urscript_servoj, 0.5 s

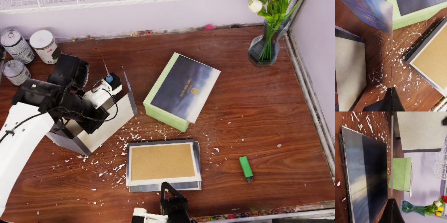R joints 89 96 32 21 61 -44, 155 16 86, 89 33 -32, 34 0 94, 2. L joints -15 89 83 -66 8 28, 322 189 192, 24 -24 -94, -70 -71 0, 1. Camera 9 -6 874, 43 2 -90, 1 -100 -2
servoj([1.5481, 1.6818, 0.5634, 0.3722, 1.0709, -0.7660]) # right
rq_move(251) # right
servoj([-0.2623, 1.5538, 1.4529, -1.1584, 0.1479, 0.4802]) # left
rq_move(251) # left

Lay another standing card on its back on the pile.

servoj([1.5542, 1.7741, 0.5600, 0.4431, 1.1170, -0.7674]) # right
rq_move(255) # right
rq_move(255) # left
